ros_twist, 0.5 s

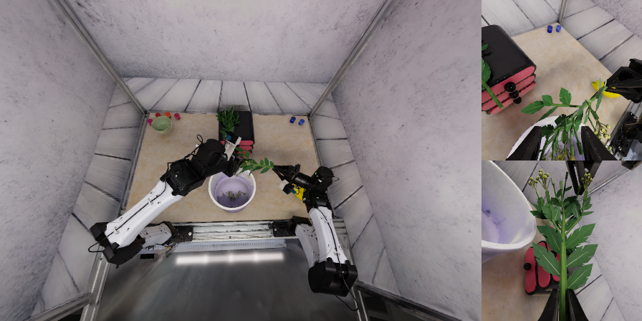R 246 -189 253, 50 86 -7, 51 -22 83, 7. L 266 -18 331, 48 -66 -58, -67 -70 25, 38. Camera 3 18 900, 40 -8 -91, -5 -100 6

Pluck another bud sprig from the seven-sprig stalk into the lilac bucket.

right_twist: {linear: {x: 0.000, y: 0.000, z: 0.000}, angular: {x: 0.00, y: 0.00, z: 0.00}}
right_gripper: {position: 0.000}
left_twist: {linear: {x: 0.000, y: 0.000, z: 0.000}, angular: {x: 0.00, y: 0.00, z: 0.01}}
left_gripper: {position: 0.007}
